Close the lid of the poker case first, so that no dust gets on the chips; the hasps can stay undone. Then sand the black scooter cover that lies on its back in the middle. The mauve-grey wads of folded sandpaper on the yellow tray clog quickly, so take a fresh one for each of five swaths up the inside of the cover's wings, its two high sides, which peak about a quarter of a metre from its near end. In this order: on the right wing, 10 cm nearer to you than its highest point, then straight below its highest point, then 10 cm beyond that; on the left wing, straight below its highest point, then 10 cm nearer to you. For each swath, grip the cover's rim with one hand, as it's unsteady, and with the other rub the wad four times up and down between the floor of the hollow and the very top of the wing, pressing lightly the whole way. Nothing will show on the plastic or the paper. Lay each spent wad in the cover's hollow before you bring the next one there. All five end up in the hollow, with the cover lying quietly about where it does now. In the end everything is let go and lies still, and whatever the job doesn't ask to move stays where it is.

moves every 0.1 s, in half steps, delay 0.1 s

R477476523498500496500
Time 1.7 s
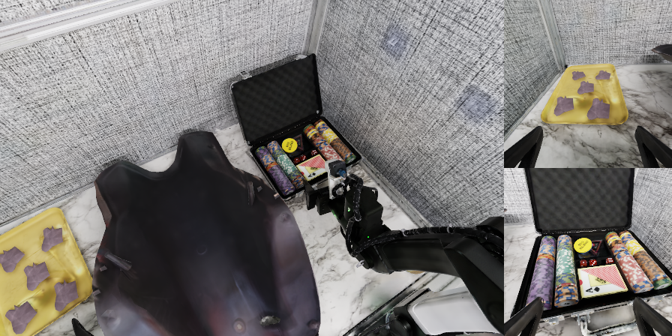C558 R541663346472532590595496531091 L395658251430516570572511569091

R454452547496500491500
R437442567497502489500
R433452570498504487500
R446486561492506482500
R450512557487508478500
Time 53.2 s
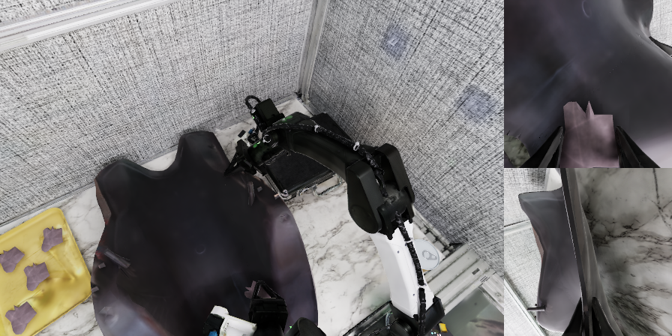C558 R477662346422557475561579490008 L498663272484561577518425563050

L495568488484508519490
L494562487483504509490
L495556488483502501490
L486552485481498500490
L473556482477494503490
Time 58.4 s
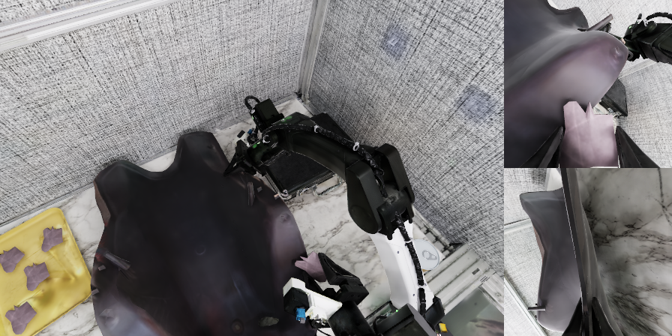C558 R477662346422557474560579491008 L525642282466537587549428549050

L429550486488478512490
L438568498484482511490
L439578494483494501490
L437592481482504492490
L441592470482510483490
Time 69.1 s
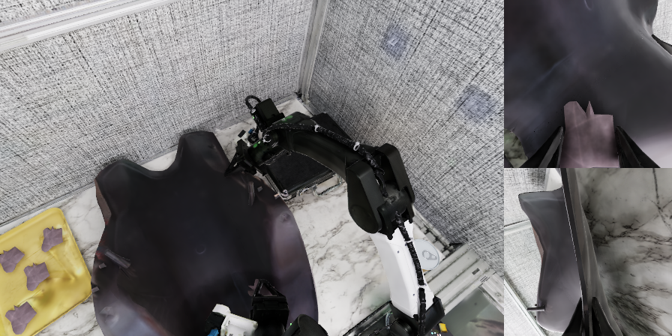C558 R477662346422557474561579490007 L500662273487563577512424564050

L492506493
L496502495
hold
hold
hold
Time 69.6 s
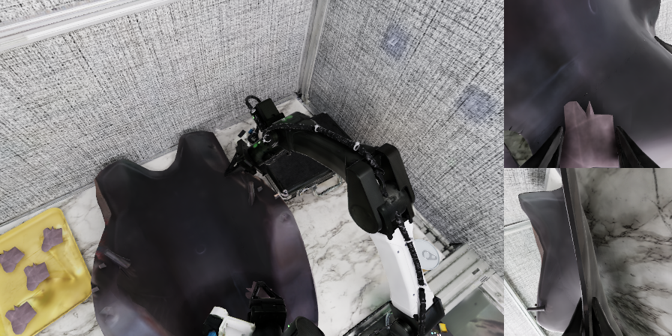C558 R477662346422557474561579490007 L499663272487564576512425565050

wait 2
L502508504503504515490
L504516505506506534490
L501544498499508534490
L499574490487510530490
L497568489486508520490
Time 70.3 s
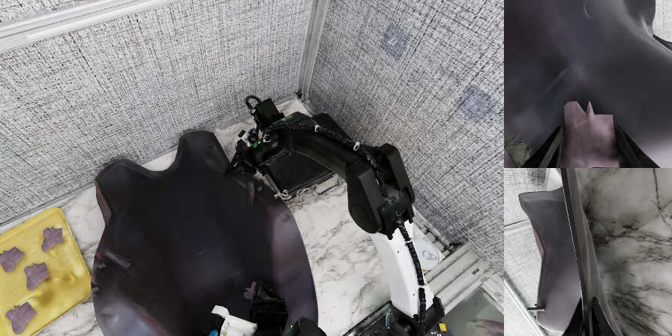C558 R477662346422557474561579490007 L498665272482563576521427565050

L495560488485504510490
L497554489486502501490
L488550488484498500490
L476550486481492500490
L463554476475490504490
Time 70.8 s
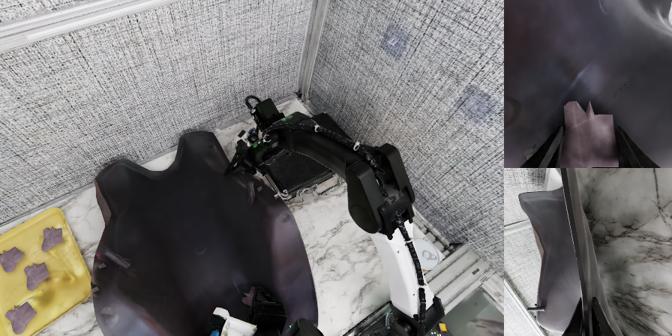C558 R477662346422557474561579490007 L497672270481566572525432569050

L459548471474490508490
L463544469474490508490
L473536475482494508490
L488508488491494504490
L501484503502496501490
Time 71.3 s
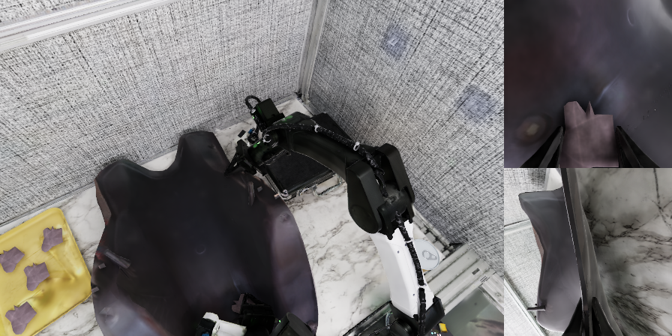C558 R477662346422557474561579490007 L491676267476573564523440577050

L504482505
L505482508
L505484508
L507484509
L507484509
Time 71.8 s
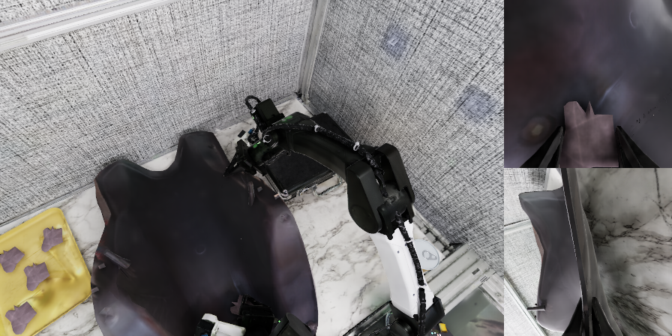C558 R477662346422557474561579490007 L490676266475574563523441578050

L507484509
L505486508
L502492504
L499496502
hold
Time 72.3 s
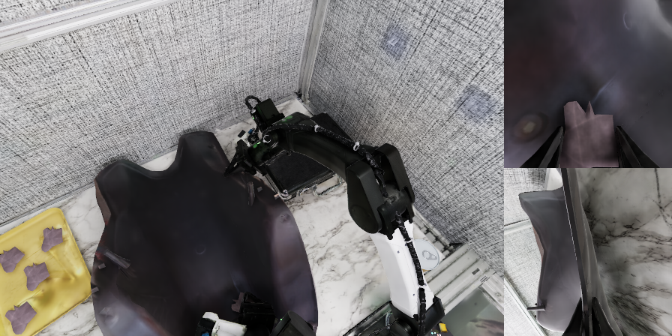C558 R477662346422557474561579490007 L491674268475573564521440577050

hold
hold
hold
L483476532495506504490
L464452565492510509490
L455450585489514514490
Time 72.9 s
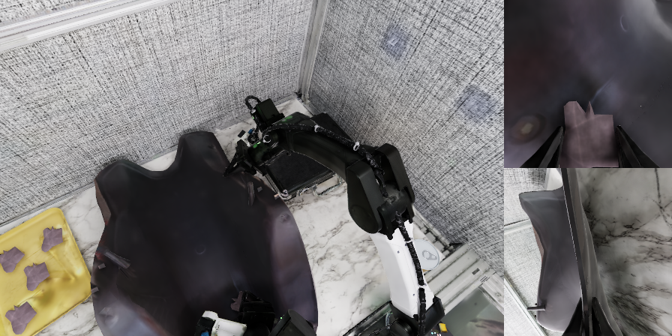C558 R477662346422557474561579490007 L490672270474572564522440577050

L452468581485520517490
L459498566479526520490
L476524537475526518490
L477534540475526518490
L474534548475528518490
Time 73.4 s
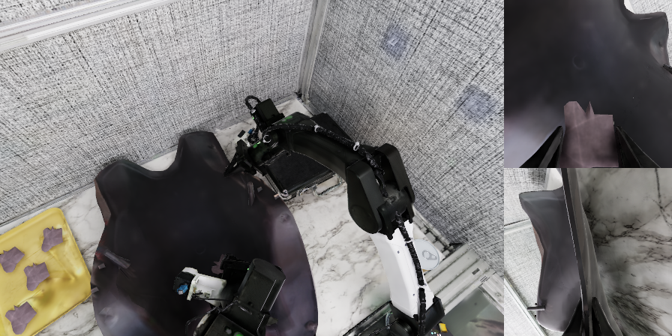C558 R477662346422557474561579491007 L479662286471571564529443577050

L469526565478530517490
L474524552483524513490
L477530551482528515490
L478534557482532515490
L473536573481534517490
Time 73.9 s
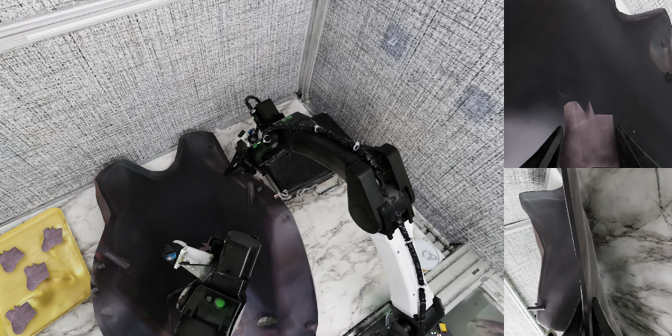C558 R477662346422557474561579491007 L472661297471573562542451577050

L479536555484528511490
L479538555486530512490
L482542559486534512490
L478542577485536514490
L481542561487530511490
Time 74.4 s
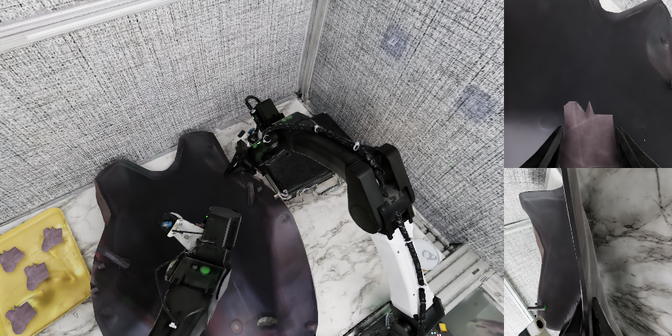C558 R477662346422557474561579491007 L465662309473574561556460573050

L477542558488532512490
L479546559490536513490
L476548576490540513490
L482546559492532509490
L482548554495530509490
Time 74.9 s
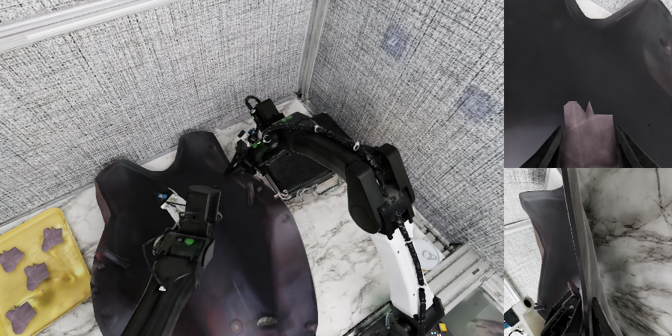C558 R477662346422557474561579491007 L458665321476575562569468565050

L489548547495530509490
L491544555498530508490
L490544552499526506490
L494540538498520503490
L500540532500518500490
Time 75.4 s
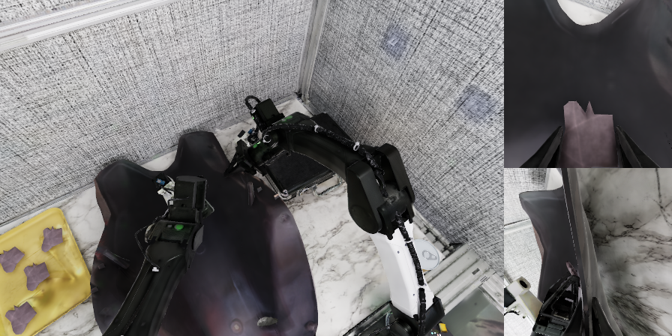C558 R477662346422557474561579491007 L453669329479575562577474558050

L504542528500516500490
L503544527501514498490
L501546526501512498490
L501546526501510498490
L500542528503510499490
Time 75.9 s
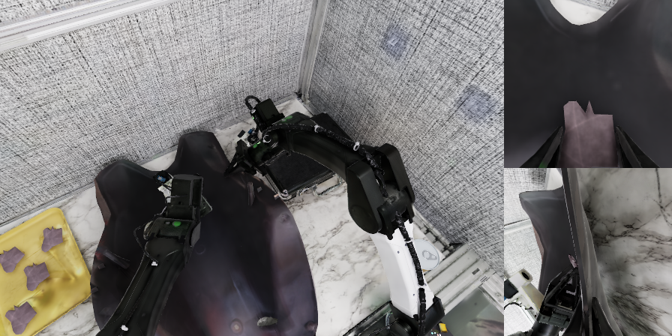C558 R477662346422557474561579491007 L452672331480576562580476555050

L502540529504510498490
L503536523504508498490
L502532520502508497490
L503528518502508497490
L506528517502508497490
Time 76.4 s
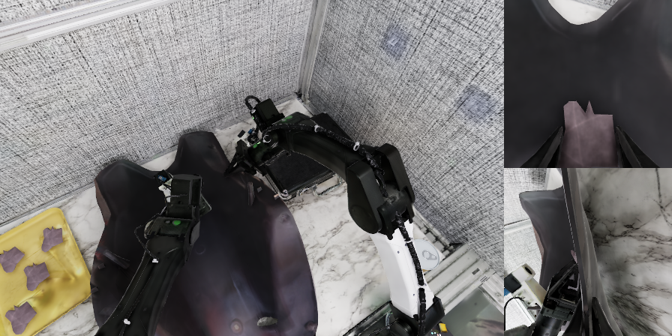C558 R477662346422557474561579491007 L451673332480575563581477553050

L505530515502508497490
L505532515502506497490
L505528512499506497490
L503518506
L503504506
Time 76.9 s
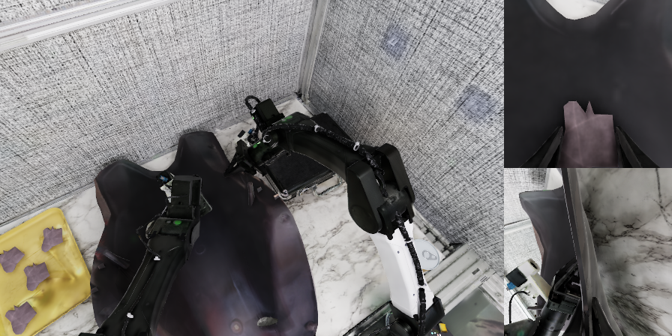C558 R477662346422557474561579491007 L451677334483576563582476552050

L501492505
L501492503
L500496500
hold
hold
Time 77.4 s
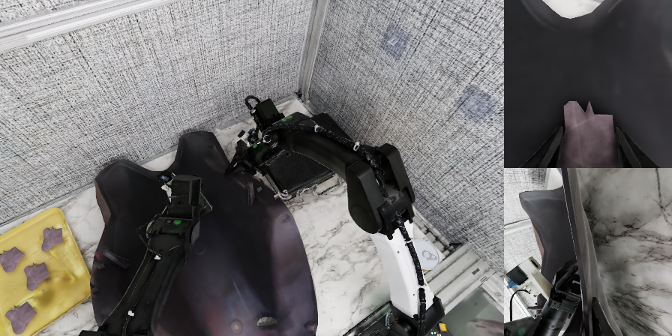C558 R477662346422557474561579491007 L452677335484575564583475550050

L499498497500498500514
L498498499500498500513
L500466507509498501511
L500432516517498499500
L477396507518498501500
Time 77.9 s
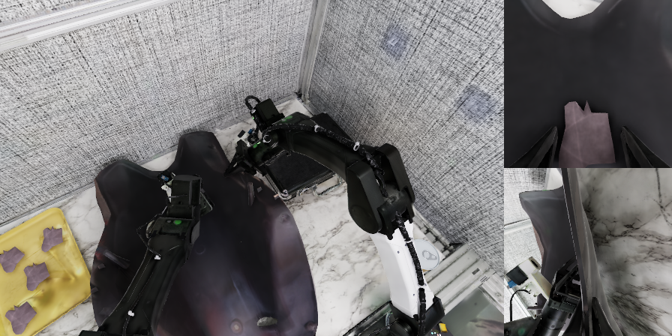C558 R477662346422557474561579491007 L452677335484575564583475550062

L454362496516498505500
L423340480517496507500
L435366480513498505500
L429382470509498508500
L426412456502500508500
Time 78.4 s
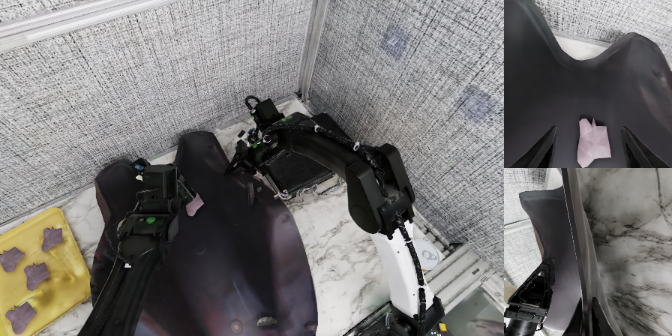C558 R477662346422557474561579491007 L440658335480568570581472551062

L413426442498500511500
L415432436498500511504
L418432438498500511500
L433438444499500509500
L466458459499504506500
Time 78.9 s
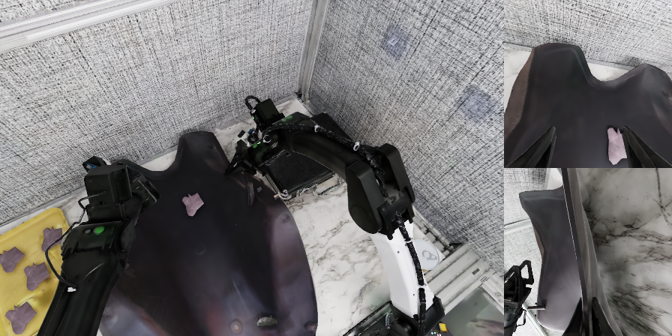C558 R477662346422557474561579491007 L422645327473566571581476553066

L465472456497502505500
L458476450496502507500
L442474440496500507500
L452468451
L452468451501500505500
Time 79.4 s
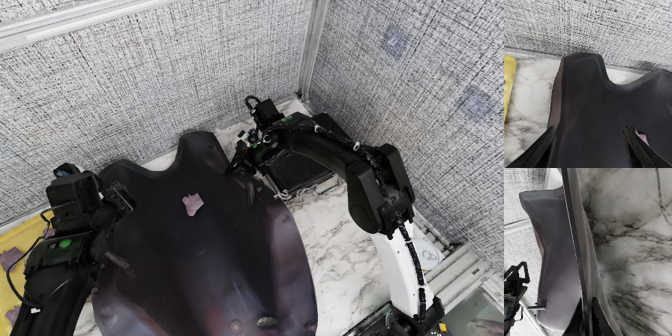C558 R477662346422557474561579491007 L411642320469566569581480555066

L456476449500500504500
L447486441497500505500
L458482457
L456486456500498504500
L458490452500500504500
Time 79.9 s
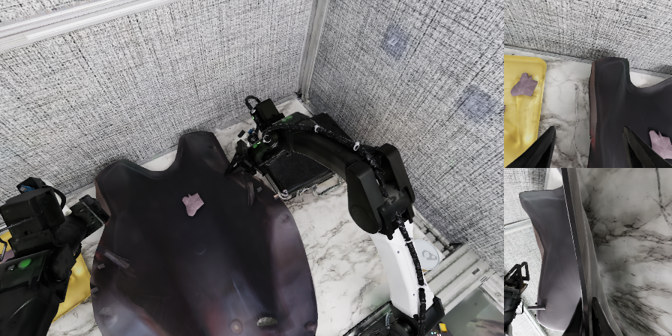C558 R477662346422557474561579491007 L399642311465567565579484559066

L450496443500498504500
L461490456
L458490457501498505500
L463494457501500505500
L454504448501500505500
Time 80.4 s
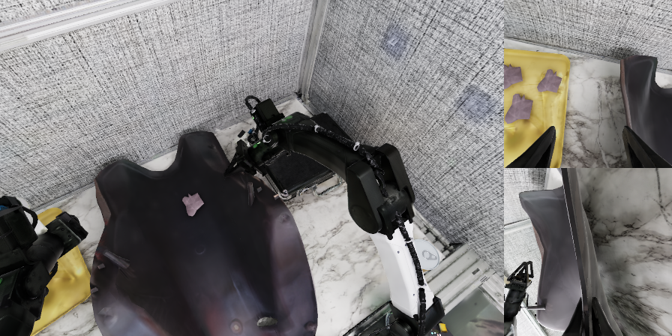C558 R477662346422557474561579491007 L388646302462569561577487563066

L466498459
L463500457501500505500
L466502459501500505500
L460510451500500507500
L470504461
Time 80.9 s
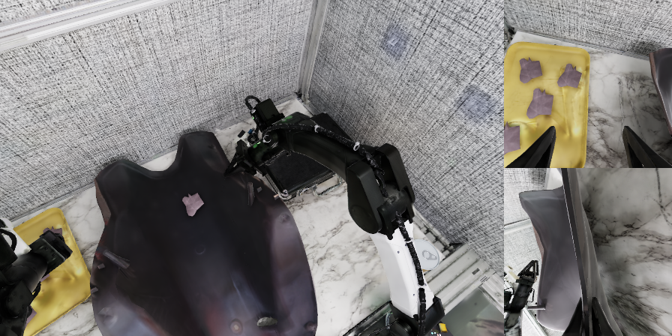C558 R477662346422557474561579491007 L379651293460571558575490565066

L469506458501500505500
L469508458501500505500
L464516451499500506500
L471508459
L471510459501500505500
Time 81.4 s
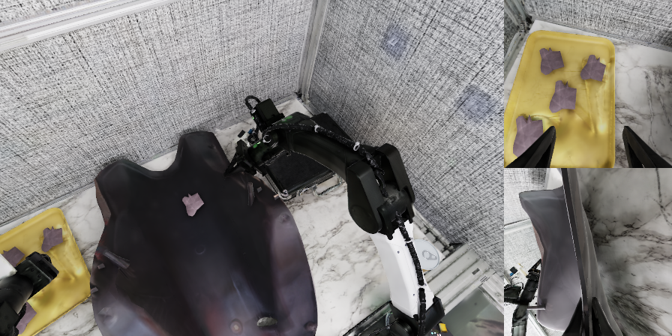C558 R477662346422557474561579491007 L371659283457573553573493568066

L472516458501500505500
L468528448498498503500
L475516460
L476520462500500504500
L477530463500502504500
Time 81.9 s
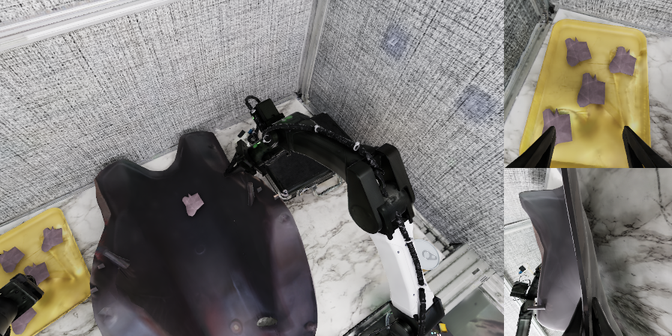C558 R477662346422557474561579490007 L363664273454574549570496571066

L479542457496502502500
L478538459
L483540474497500501500
L495546485
L501550491
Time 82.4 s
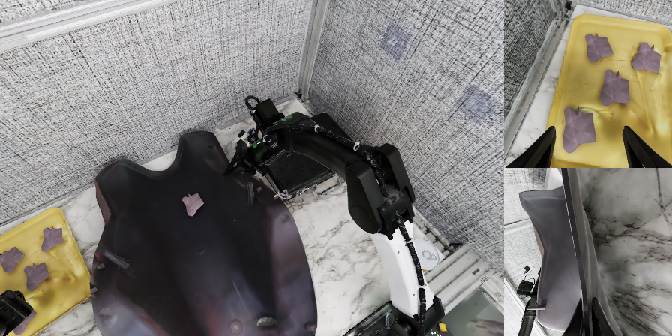C558 R477662346422557474561579490007 L357668266451573547568499573066

L502548489497502498500
L499538490
L501532491
L502532489
L502534489
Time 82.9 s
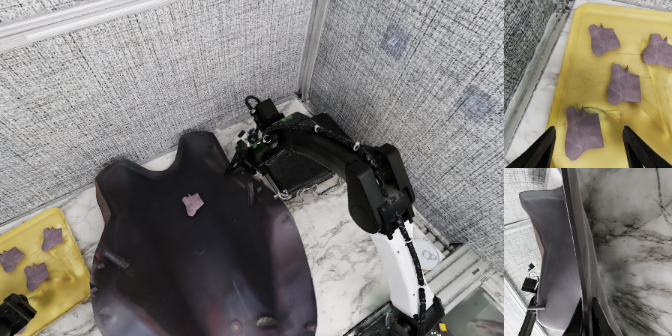C558 R477662346422557474561579490007 L356674265451574546568500573066

L502536489
L505532491
L509526493
L512522495
L511520497
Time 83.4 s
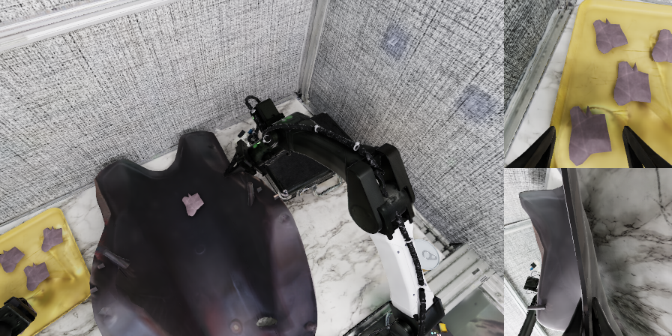C558 R477662346422557474561579490007 L354676263450573546568501573066

L512520495
L511518497
L506512497
L503504499
hold
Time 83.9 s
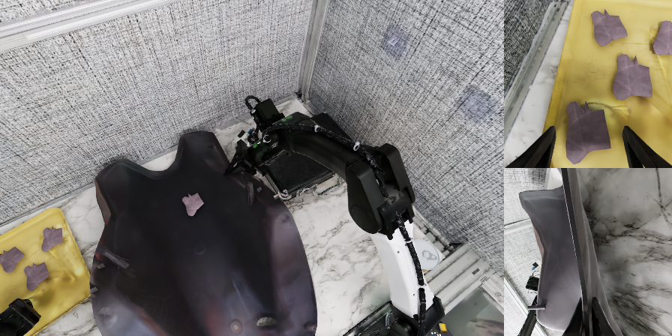C558 R477662346422557474561579490007 L356679263452574546569500572066

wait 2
L497512501
L497522501
L495528501
L496528500
L495518501
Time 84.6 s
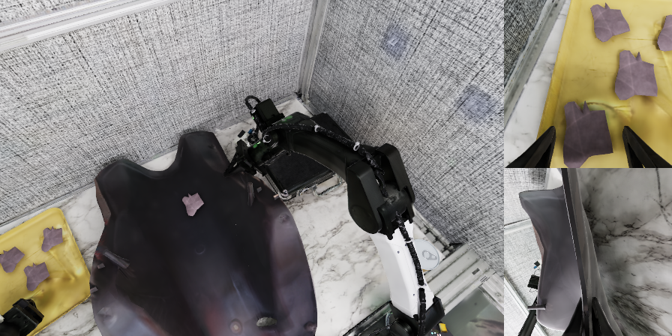C558 R477662346422557474561579490007 L356682263452575546569500572066

L496512502
L496512502
L497516501
L499516502
L500510500
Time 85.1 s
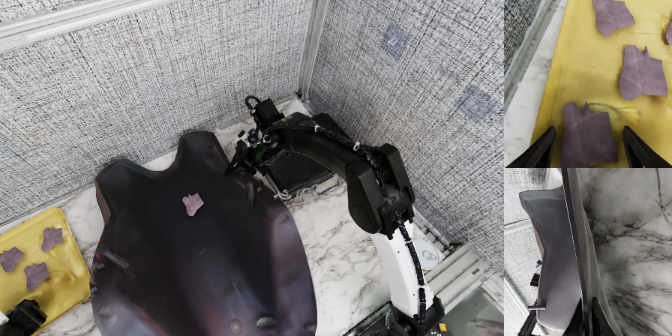C558 R477662346422557474561579490007 L355685263452575546569500572066

L497504501
hold
hold
L500502500497498501460
L500502500497498501460
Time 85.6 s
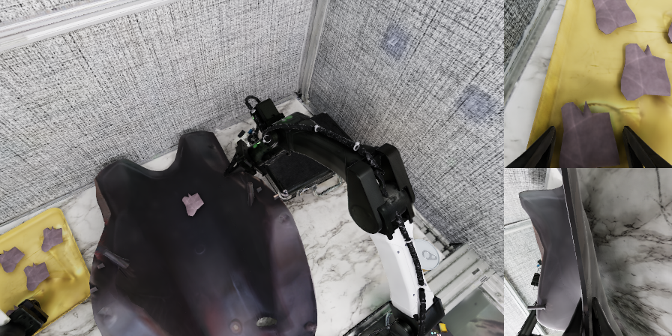C558 R477662346422557474561579490007 L355686263452574547569500572059

L514460511501498498460
L531414523505496496460
L555380537510494492460
L571348556517492491490
L549370547516492496490
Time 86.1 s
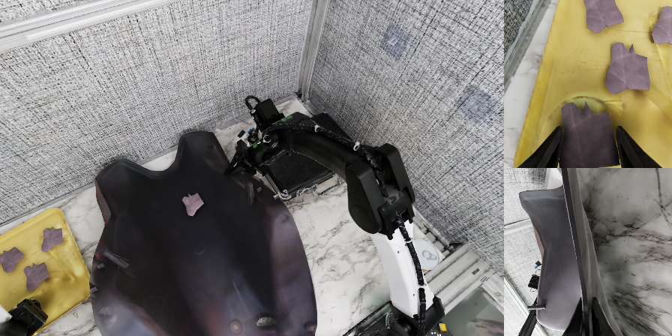C558 R477662346422557474561579490007 L360680266455576547569497572052

L555380541517490494490
L567394535514488488490
L584382535516486484490
L595356547523488488490
L567378532520490493490
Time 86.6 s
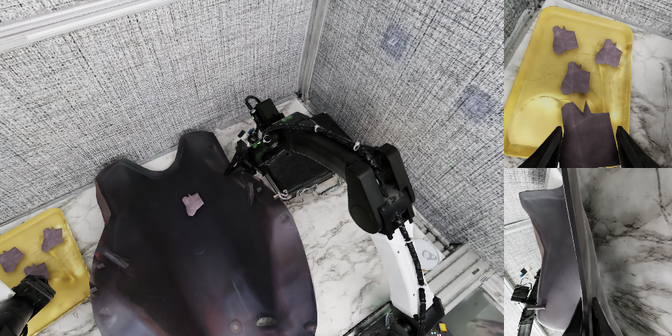C558 R477662346422557474561579490007 L374662276458574553567486573052

L566384522521488492490
L574392520519486488490
L593382523520488486490
L613362529526490487490
L617358525530490485490
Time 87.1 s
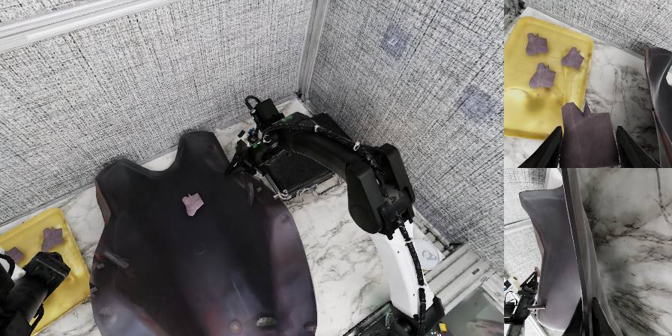C558 R477662346422557474561579490007 L390645284462571559565475572052

L614366516527488481490
L603394507523488481490
L592418501517488482490
L584436496515488483490
L560444493513488487490
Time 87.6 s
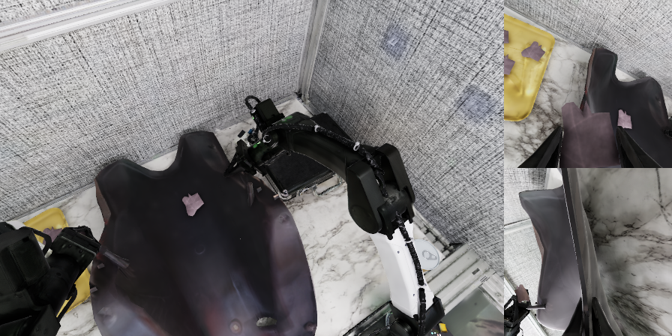C558 R477662346422557474561579490007 L413629291469566568562459567052

L560450493513488487490
L566454495513488487490
L580458498514490485490
L567458497513492489490
L559470495512490488490
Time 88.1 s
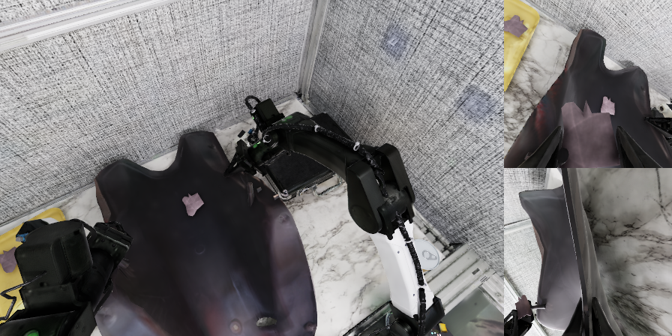C558 R477662346422557474561579490007 L428629293475568569557453567052

L556486491507488488490
L565502492506488485490
L554506490503490488490
L552520491501490487490
L548526493500488488490
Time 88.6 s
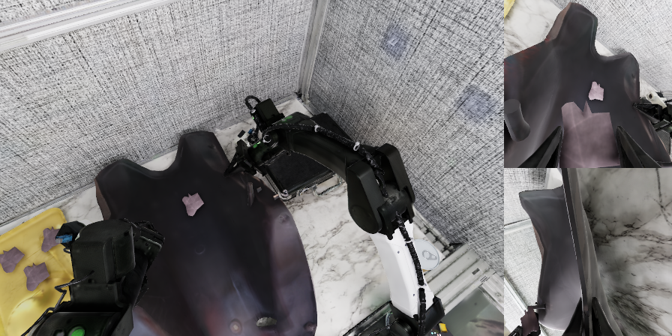C558 R477662346422557474561579490007 L441632294480569569552448567052

L557544494498488487490
L549538496499490490490
L549542496499490490490
L547540495499490490490
L551546496499490490490
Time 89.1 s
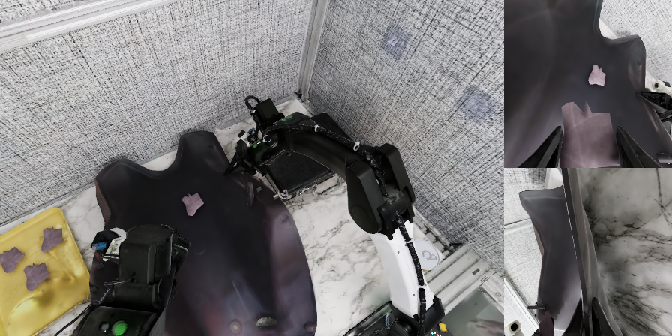C558 R477662346422557474561579490007 L452641293483573566547447570052

L544538496499492490490
L544542493499490490490
L546544492499488490490
L554552490499490490490
L547542491498492492490
